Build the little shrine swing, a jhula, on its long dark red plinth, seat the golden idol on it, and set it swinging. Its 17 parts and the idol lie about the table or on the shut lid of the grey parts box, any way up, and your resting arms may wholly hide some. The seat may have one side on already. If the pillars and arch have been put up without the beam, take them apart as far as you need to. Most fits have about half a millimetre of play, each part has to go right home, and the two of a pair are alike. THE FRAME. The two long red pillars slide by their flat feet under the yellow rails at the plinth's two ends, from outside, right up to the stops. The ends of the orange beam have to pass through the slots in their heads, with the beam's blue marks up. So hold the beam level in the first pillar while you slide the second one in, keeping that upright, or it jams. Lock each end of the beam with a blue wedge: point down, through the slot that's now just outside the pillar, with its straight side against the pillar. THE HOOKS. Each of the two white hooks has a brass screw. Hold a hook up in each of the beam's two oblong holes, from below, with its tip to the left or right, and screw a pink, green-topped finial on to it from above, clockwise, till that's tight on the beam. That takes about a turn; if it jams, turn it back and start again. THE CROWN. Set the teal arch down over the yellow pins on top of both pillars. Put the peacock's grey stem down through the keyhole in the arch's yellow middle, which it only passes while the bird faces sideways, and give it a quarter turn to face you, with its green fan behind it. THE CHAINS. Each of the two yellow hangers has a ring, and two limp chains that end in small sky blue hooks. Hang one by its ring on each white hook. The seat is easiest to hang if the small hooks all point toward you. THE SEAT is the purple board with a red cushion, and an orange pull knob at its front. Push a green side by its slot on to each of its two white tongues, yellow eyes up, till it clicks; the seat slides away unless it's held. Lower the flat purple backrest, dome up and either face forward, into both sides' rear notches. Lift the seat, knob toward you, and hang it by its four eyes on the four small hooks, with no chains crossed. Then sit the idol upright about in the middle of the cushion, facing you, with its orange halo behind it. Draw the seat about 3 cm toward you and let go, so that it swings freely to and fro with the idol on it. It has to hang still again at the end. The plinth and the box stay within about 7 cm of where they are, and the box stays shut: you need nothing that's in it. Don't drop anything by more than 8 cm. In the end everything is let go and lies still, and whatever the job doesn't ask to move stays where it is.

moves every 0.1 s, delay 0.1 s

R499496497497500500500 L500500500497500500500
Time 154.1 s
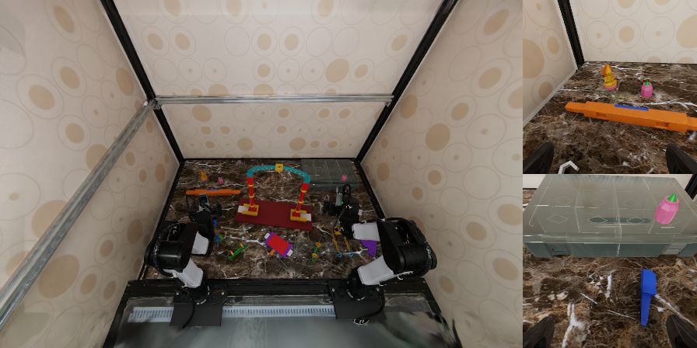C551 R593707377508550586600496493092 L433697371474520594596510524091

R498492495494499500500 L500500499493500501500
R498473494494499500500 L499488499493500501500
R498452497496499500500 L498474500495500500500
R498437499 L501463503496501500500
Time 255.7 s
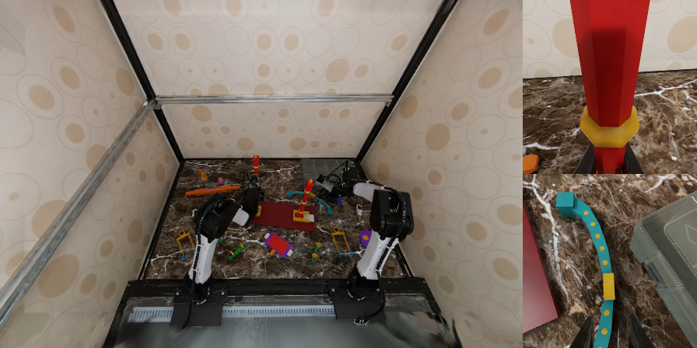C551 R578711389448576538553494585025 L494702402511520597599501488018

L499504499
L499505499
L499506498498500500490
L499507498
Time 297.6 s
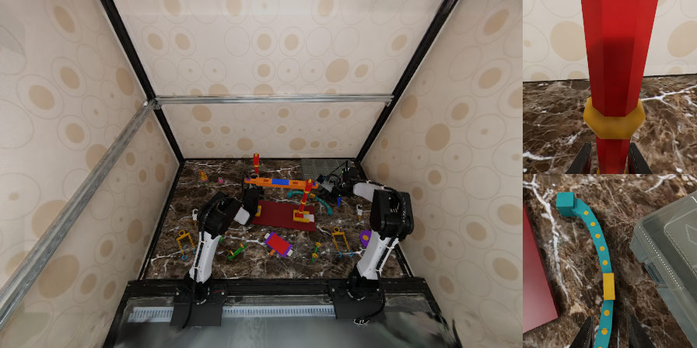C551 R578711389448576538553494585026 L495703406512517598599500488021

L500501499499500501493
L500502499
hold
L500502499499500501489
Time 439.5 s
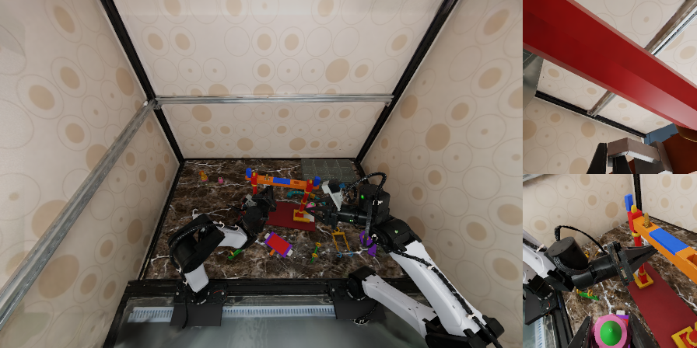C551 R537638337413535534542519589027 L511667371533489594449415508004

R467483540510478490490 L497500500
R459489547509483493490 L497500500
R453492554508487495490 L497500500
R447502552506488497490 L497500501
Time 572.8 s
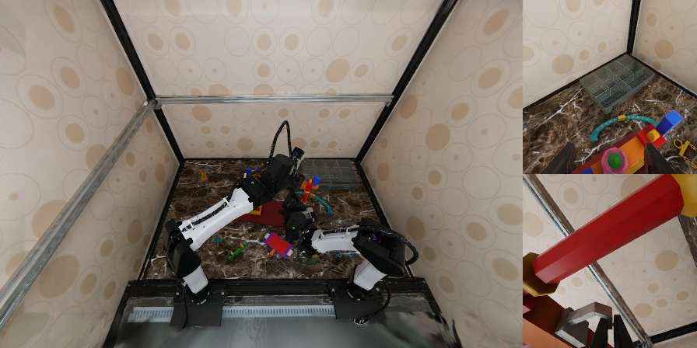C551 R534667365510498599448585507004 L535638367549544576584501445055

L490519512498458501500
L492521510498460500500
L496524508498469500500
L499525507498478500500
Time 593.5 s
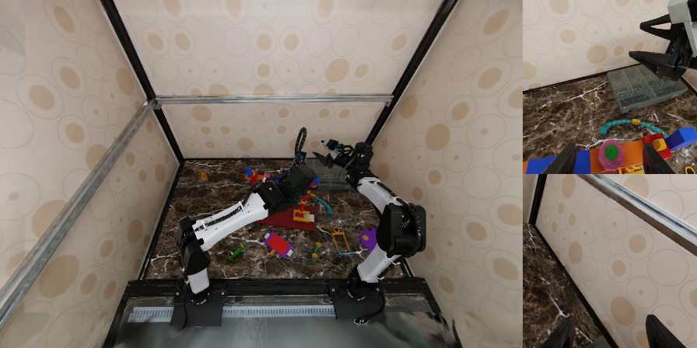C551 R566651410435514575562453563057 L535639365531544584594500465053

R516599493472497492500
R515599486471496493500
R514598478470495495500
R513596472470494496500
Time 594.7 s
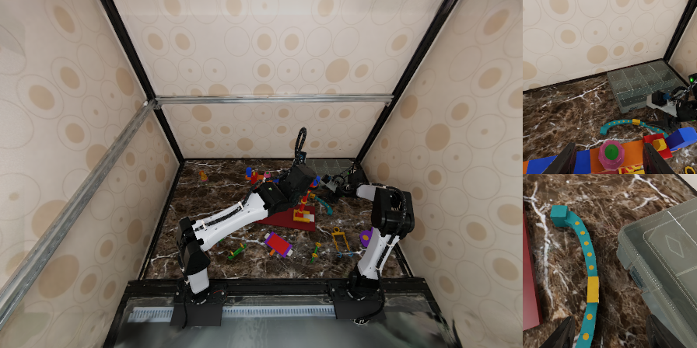C551 R580711392438565544550489586057 L535639365531544584594500465053

R495513487493498505500
R495513488493498505500
R495512489493498505500
R495511490494499505500
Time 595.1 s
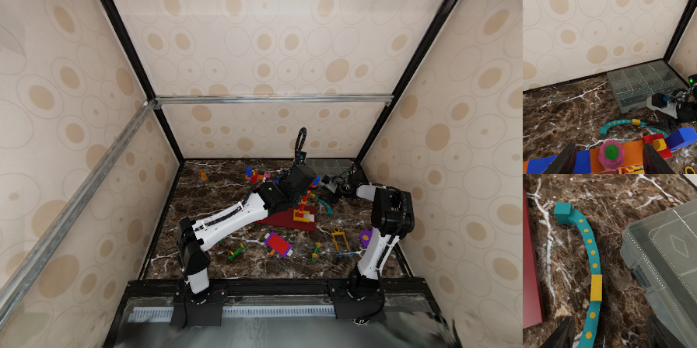C551 R580713391437565542549492587057 L535639365531544584594500465053

R496508492495499504500
R498504495497500503500
hold
hold
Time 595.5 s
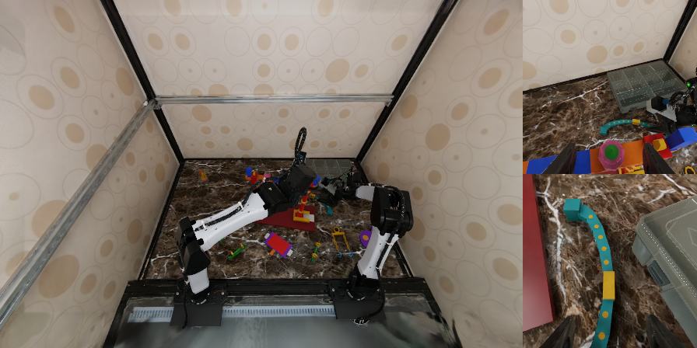C551 R579714389435565539549496587057 L535639365531544584594500465053

hold
hold
R497503507502501498500
R494506514504503497500
R488510517504503497500
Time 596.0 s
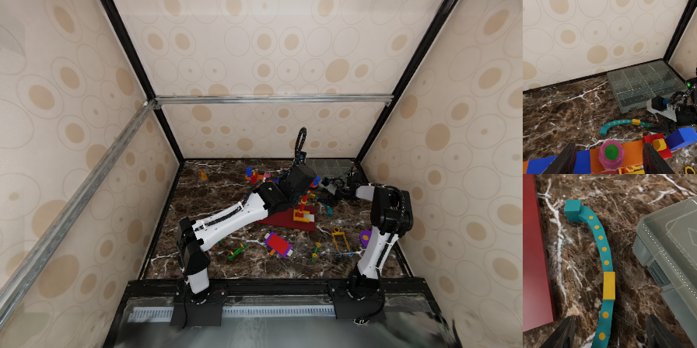C551 R578715390435564540549496587057 L535639365531544584594500465053

R486513517504503497500
R488511515503503497500
R492509514503503497500
R495506513503503497500
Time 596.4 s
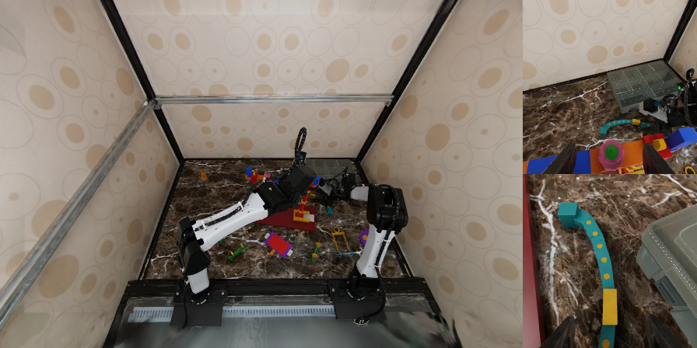C551 R574719392434563541549496587057 L535639365531544584594500465053

R494505512503502497500
R495505510502502497500
R496505509502502497500
R497506508501502497500
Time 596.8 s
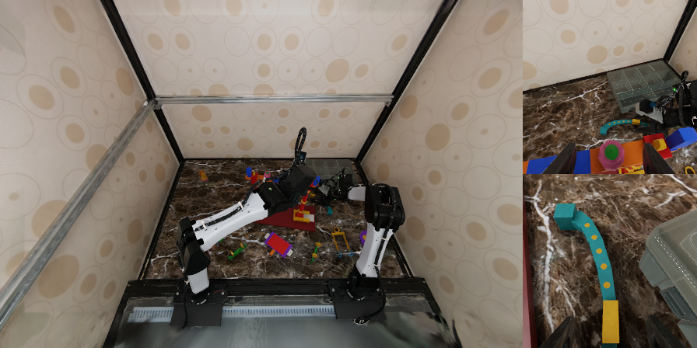C551 R572721393433563540549497587057 L535639365531544584594500465053

R497506508501502497500
R497505508501501497500
R499503508502501496500
R500501508502501496500
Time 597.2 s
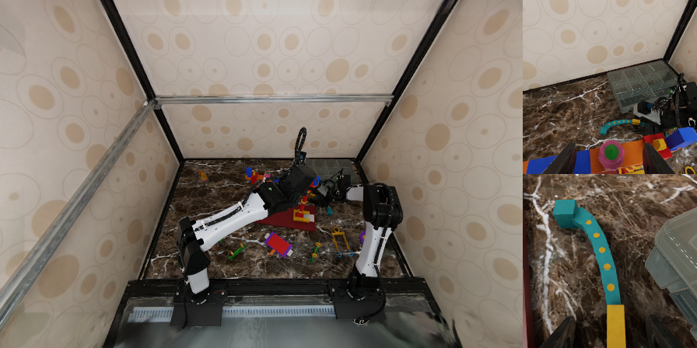C551 R571723392433563539549499587057 L535639365531544584594500465053

R501499509503501496500
R501498509503501496500
R501498509503501496500
R501498509503501496500
R501498509503501496500
R501498509503501496500
R501498507502501497500
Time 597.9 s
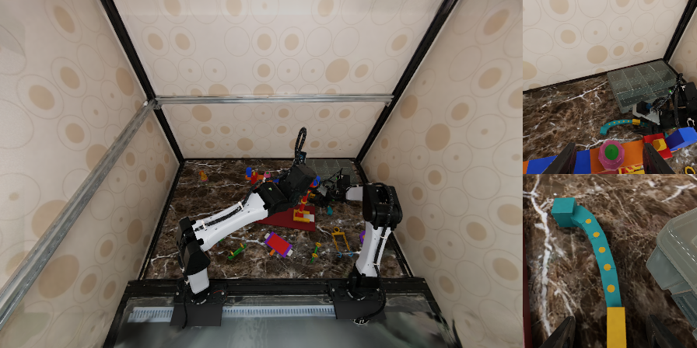C551 R570723394435565539549497587057 L535639365531544584594500465053

R501499505
R501499503
R501499502
hold
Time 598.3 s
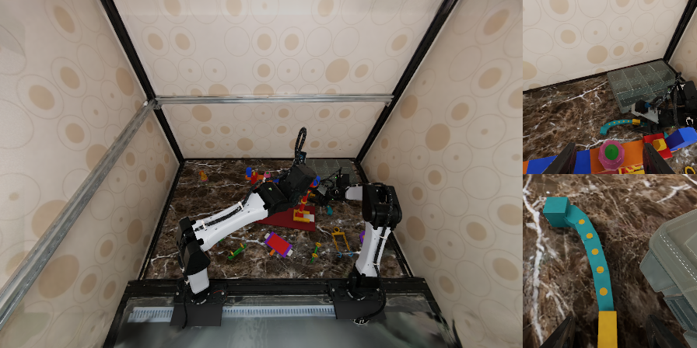C551 R571723394436565540550495587057 L535639365531544584594500465053

hold
hold
hold
R500500501
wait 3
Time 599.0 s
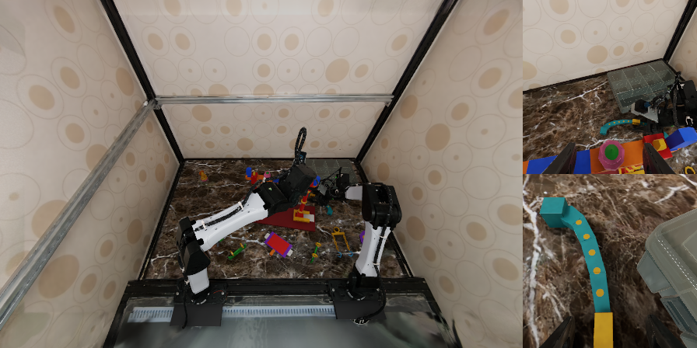C551 R571723395436565541550495587057 L535639365531544584594500465053

R500500499500501501460
R500500499500501501460
R500500499500500501462
R500501498500500500482
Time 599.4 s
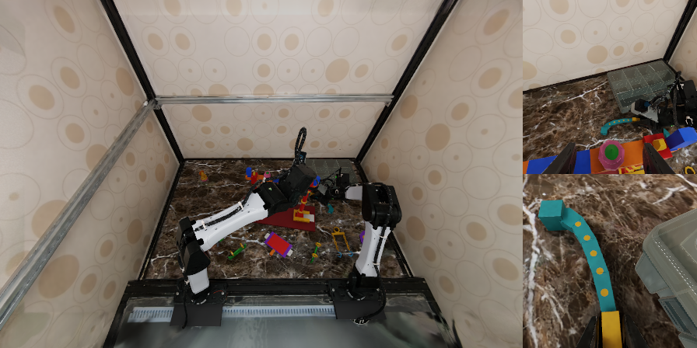C551 R571723396436565541550495586014 L535639365531544584594500465053

R500501497500500500487
R499501497500500500487
R500501498500500500487
R500501497
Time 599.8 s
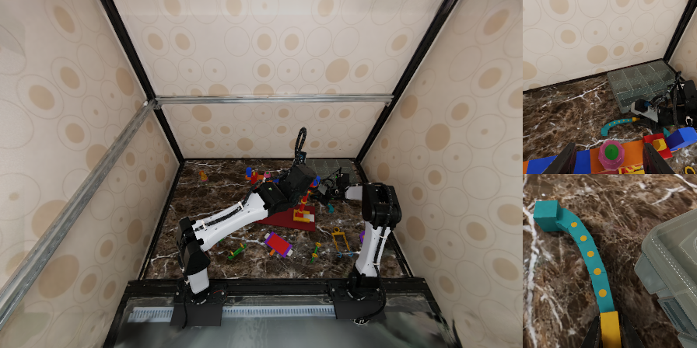C551 R571723396436565541551495586014 L535639365531544584594500465053

R500501497
R499501497
R499501497
R499501497
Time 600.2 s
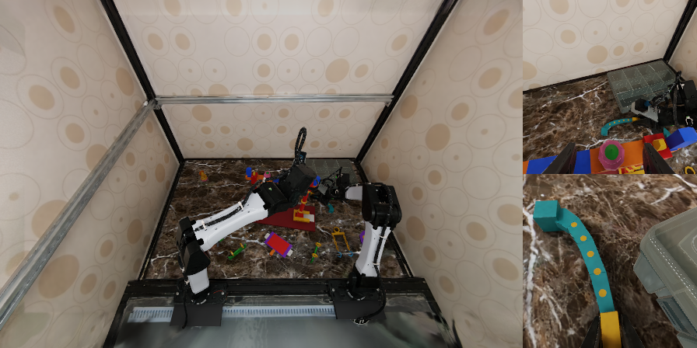C551 R571723396436564542551495586014 L535639365531544584594500465053

R499501497
R499501497
R499501497
R499501497
R499490495 L501502491501500498500
R499480494 L501504481501500496500
R497464495502498501490 L500502459502503493500
R495448498505496501490 L500496444502504490500
R494424511518495500490 L495492435502505487500
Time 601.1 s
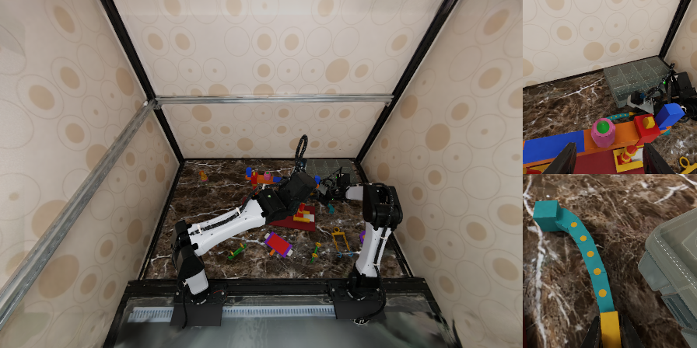C551 R571720394436565540551497586014 L535641354536543583592499461053

R492407523529494499490 L491491433502505485500
R490396527537493499490 L484500435501505485500
R487390527541492498490 L481507436500506485500
R486389520542491498490 L477515439499507486500
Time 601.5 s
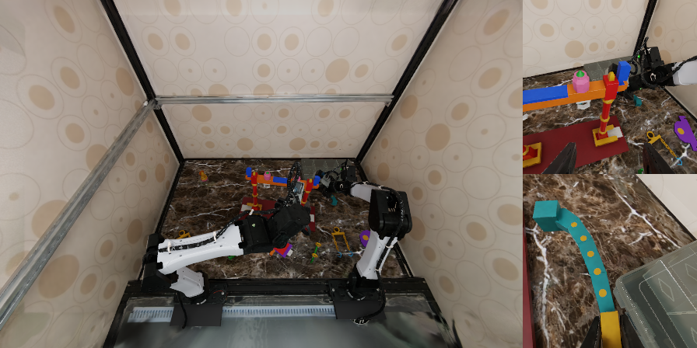C551 R570698399436555553548475584014 L531639329550535579586487451053

R486389514542492497490 L475519440497508486500
R487388506542492497490 L475524452495509488500
R487386501542493497490 L477526462493509490500
R487385493542493497490 L483518497491507495500
